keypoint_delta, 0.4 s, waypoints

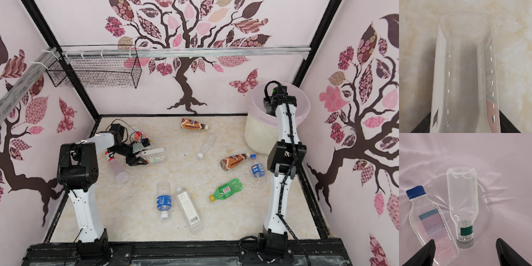R 364 747 671, 14 93 34, 97 -20 14, 71. L -289 855 538, 58 80 13, 24 -1 -97, 57. Camera 887, 0 77 63, 100 1 0

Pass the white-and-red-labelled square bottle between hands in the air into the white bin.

R499463498487486535498488529 L499495500498498516506498485
